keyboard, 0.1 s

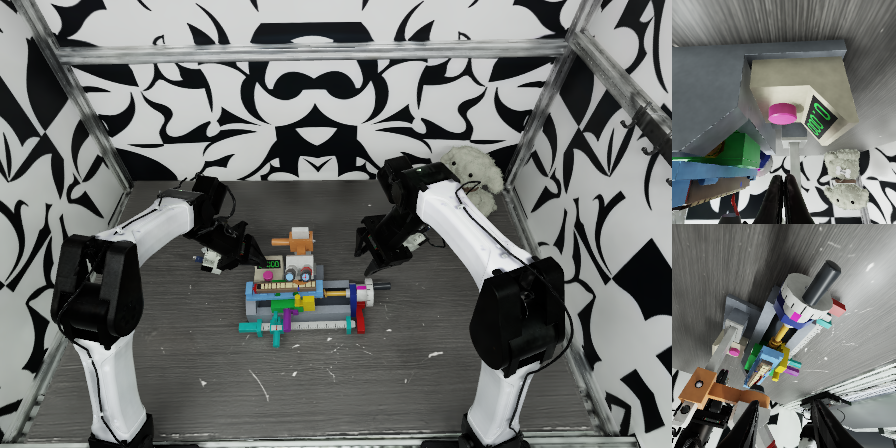R 58 671 459, -44 90 -3, 42 18 -89, 38. L -172 759 521, 64 77 1, 1 -2 100, 0. Camera 861, 0 77 64, 100 0 0

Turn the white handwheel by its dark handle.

R> d4 f3 w1 k1 e1 l1
